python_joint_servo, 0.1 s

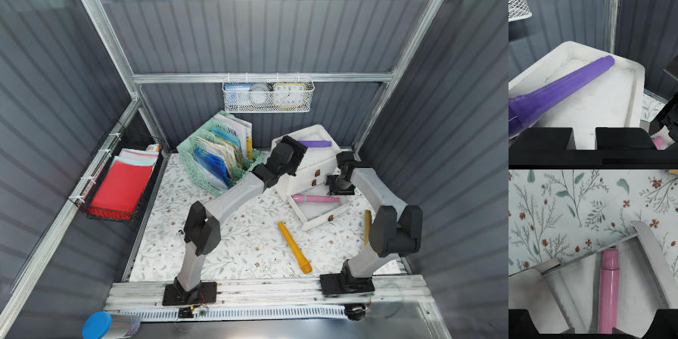R joints -3 95 75 -54 8 90, 365 -303 120, 27 -16 -95, -96 6 -29, 42. L joints -48 119 111 -12 0 1, 414 -147 254, 64 -69 -34, -74 -68 -1, 0. Camera -107 54 899, 62 -3 -79, -6 -100 -1
right.servo_j([-0.049, 1.656, 1.309, -0.935, 0.144, 1.578])
right.gripper.move(0.042)
left.servo_j([-0.831, 2.076, 1.939, -0.215, -0.008, 0.012])
left.gripper.move(0.000)

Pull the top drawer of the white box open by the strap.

right.servo_j([0.003, 1.498, 1.252, -0.836, 0.205, 1.259])
right.gripper.move(0.043)
left.servo_j([-0.830, 2.091, 1.902, -0.232, -0.010, 0.001])
